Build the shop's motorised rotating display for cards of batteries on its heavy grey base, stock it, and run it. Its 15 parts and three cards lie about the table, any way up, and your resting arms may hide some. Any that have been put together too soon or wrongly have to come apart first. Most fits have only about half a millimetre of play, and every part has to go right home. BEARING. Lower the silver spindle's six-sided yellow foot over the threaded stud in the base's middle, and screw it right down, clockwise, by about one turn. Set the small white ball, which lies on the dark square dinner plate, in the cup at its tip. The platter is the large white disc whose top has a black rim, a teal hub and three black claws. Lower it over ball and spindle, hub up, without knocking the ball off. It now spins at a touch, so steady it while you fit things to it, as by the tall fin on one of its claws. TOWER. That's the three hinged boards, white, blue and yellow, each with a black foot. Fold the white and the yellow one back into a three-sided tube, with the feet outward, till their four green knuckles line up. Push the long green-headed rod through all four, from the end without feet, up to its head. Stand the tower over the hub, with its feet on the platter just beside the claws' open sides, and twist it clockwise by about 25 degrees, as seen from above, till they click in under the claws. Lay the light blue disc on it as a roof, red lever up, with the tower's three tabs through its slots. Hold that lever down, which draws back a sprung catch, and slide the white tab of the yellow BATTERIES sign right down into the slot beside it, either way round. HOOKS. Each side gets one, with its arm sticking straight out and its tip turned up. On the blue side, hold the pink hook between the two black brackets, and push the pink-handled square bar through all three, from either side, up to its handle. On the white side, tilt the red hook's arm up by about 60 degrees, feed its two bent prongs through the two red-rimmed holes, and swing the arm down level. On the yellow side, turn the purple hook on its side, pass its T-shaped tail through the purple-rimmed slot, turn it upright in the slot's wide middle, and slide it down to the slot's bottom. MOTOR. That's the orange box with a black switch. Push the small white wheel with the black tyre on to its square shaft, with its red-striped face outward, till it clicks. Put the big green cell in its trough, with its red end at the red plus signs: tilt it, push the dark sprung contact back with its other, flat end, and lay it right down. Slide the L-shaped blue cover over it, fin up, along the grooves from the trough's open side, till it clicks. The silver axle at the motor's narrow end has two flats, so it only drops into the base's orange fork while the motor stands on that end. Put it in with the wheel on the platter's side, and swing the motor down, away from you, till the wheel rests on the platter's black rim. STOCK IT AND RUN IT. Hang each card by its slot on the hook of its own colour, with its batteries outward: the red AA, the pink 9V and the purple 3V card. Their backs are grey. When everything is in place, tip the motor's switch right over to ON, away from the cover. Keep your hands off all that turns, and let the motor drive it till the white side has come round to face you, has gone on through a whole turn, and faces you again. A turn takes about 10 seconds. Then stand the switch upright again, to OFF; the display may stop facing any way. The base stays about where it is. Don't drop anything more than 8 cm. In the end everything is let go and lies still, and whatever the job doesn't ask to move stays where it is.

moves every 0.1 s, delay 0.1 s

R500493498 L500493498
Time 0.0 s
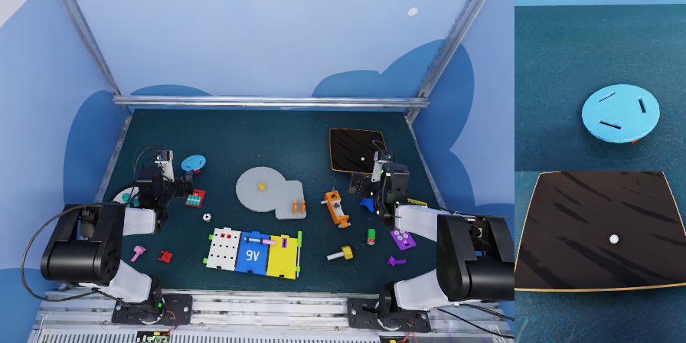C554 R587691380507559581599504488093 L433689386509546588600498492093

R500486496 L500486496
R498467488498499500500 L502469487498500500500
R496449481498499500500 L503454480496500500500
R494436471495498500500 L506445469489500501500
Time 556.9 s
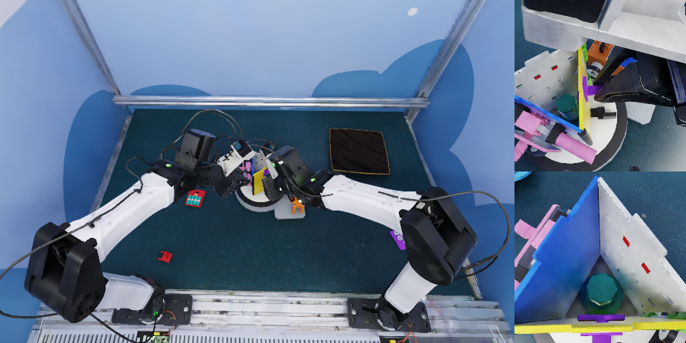C554 R506680372464572559586501550009 L490665364566567535546500411029

R502498502
R503498503
R504499503499500501492
R504500503
R504500502
R504500501498499501492
R503501501
R503501501
R503501500
R503502500
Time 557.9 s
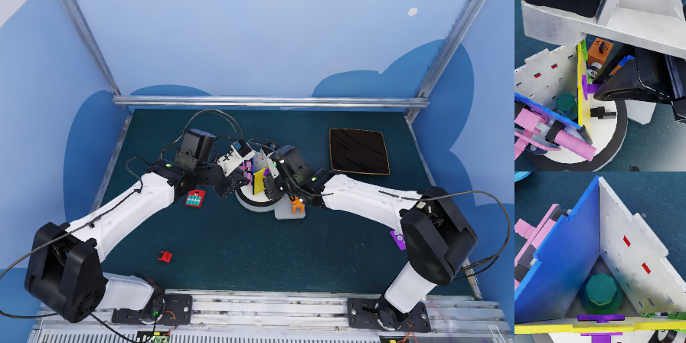C554 R507680373463572559586503551009 L490665364566567535546500411029

R503502500
R502503500
R502504500
R502506499
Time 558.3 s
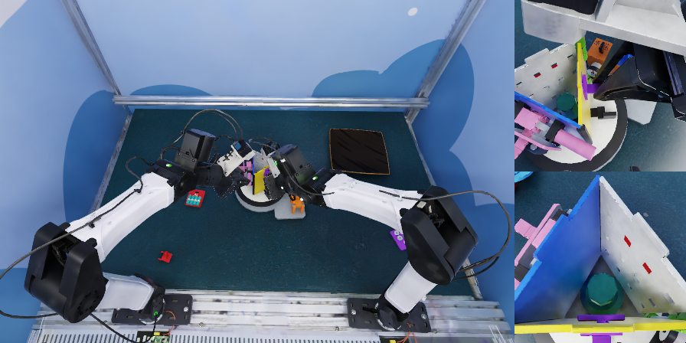C554 R507680373462572558586504551009 L490665364566567535546500411029

R502507499
R502509499
R501510499
R501512499
R502512499
R502512499
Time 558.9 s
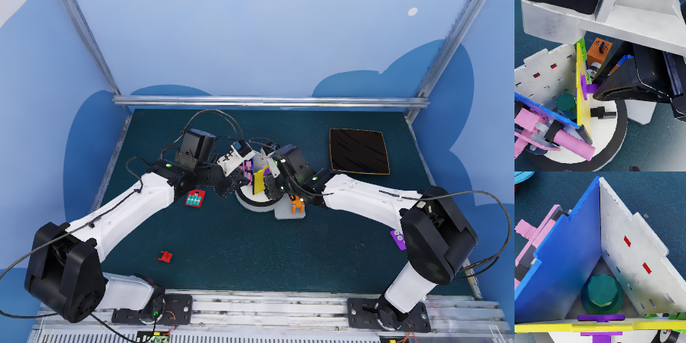C554 R506680373462572558586504551009 L490665364566567535546500411029

R502512498
R502513498
R502512498
R502512498
R503512498
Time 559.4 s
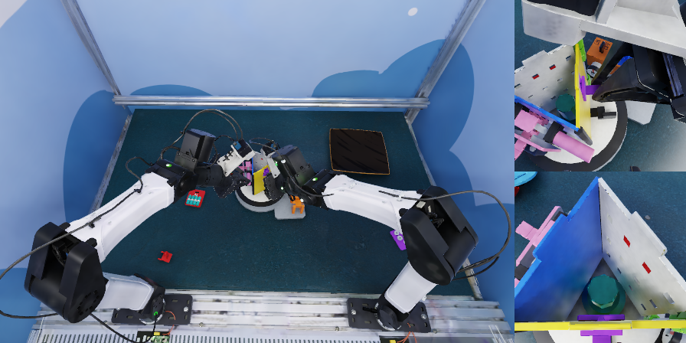C554 R506680373461571559586505551009 L490665364566567535546500411029

R503512498499500497492
R503512498499500497492
R503511498499500497492
R503511498498500497492
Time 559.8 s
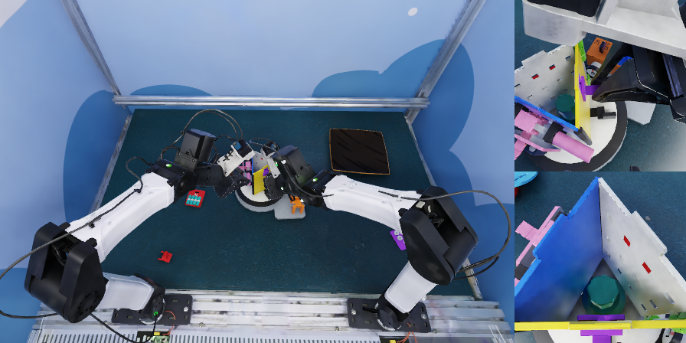C554 R506680373461571559586505552009 L490665364566567535546500411029

R504512498498501497492
R503511498498500497492
R503511498498500497492
R503511498498500497492
R503511498498500497492
R504510498498501497492
R504509498497501496492
R504507498496500496492
R505505498496500495492
R505503498495500494492
R504499499496500495492
R503493500497500496492
R503493500498500497492
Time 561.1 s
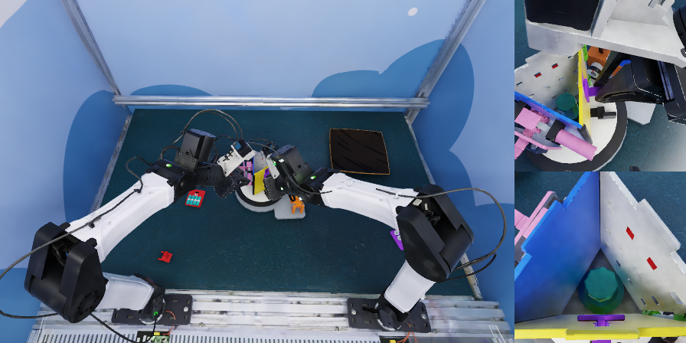C554 R507682372464575556586503552009 L490665364566567535546500411029

R503493500
R501494499
R499494498
R499495498
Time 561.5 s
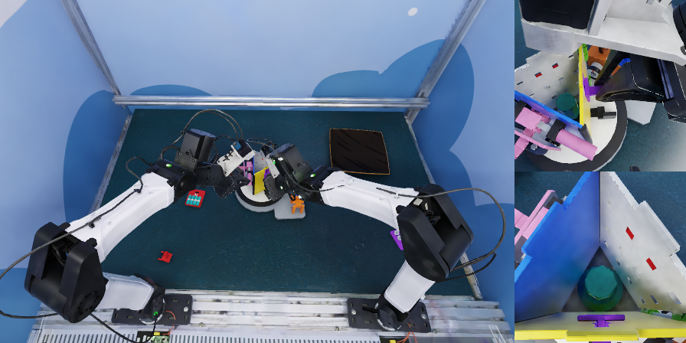C554 R507682372465576555586503552009 L490665364566567535546500411029

R499495498
R502495500
R503496502
R504496502
R503496502
R501497499
R499497498
R499498498
R499499498
R501500499
R501502500
R502503500
R502505501
R503505500
R503506500
R503506499
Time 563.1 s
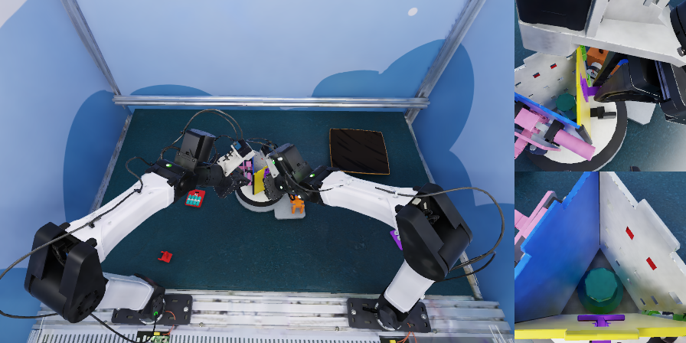C554 R507682373464575555586503552009 L490665364566567535546500411029

R503506498
R502506498
R502506498
R502506498
R503506498
R503506498
R503506498
R503506498
R503505498
R503506498
R503506499
R504506499
R502505497
R500504496499500499492
R500502496
R501501497500500500492
R501501497
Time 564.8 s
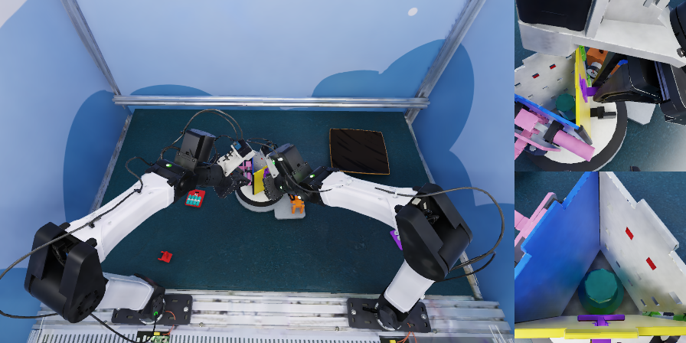C554 R507682373464575556586503552009 L490665364566567535546500411029

R501501497
R502501497500500500514
R502501497499500500506
R502500497
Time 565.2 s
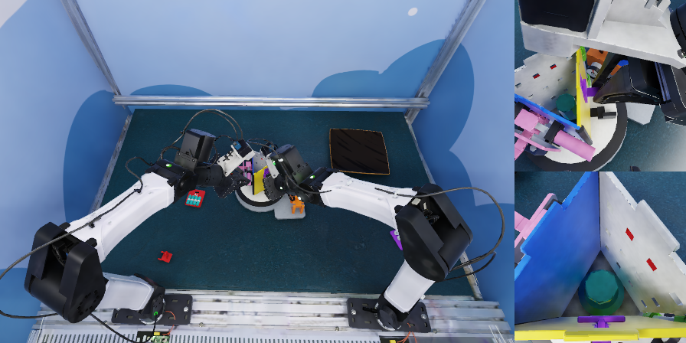C554 R507683372464575556586503552014 L490665364566567535546500411029

R499494500
R498492501
R498492501
R498492501
R498492501502500501511
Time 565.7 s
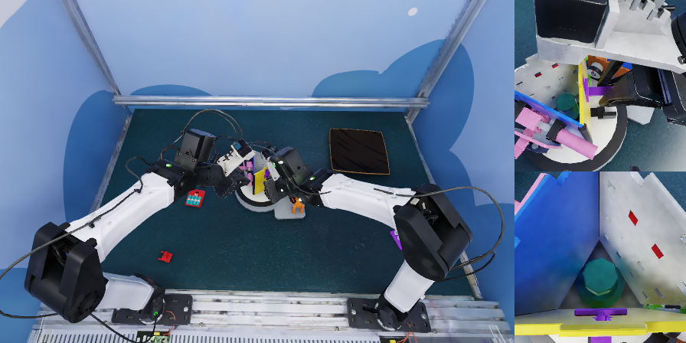C554 R508685372465576554586503552015 L490665364566567535546500411029

R497492502502500501511
R497491502502500501506
R497492502
R498494501
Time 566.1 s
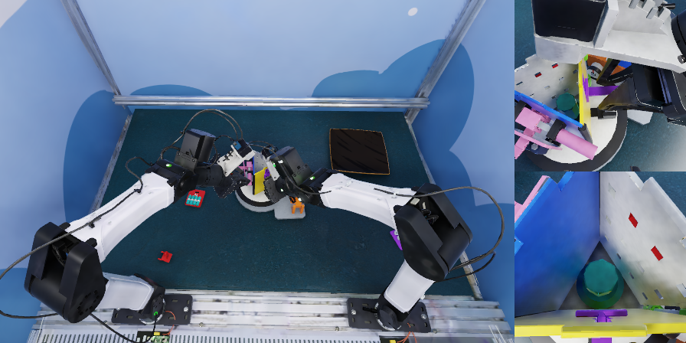C554 R507684372465576555585503552025 L490665364566567535546500411029

R500496500
R500496500
R501497500
R502497499
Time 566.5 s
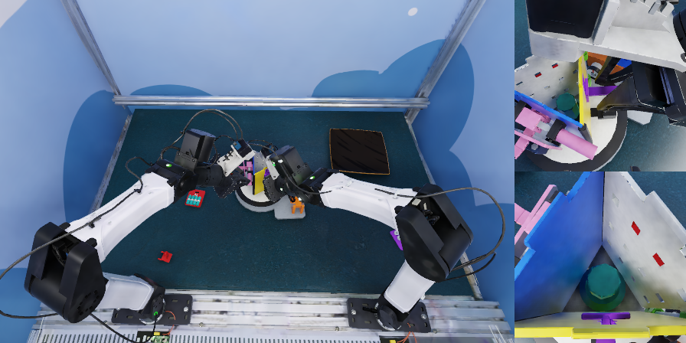C554 R507683372464575555585503552025 L490665364566567535546500411029

R503496498
R507493493502500501500
R509489488503500502500
R514488482507500505500
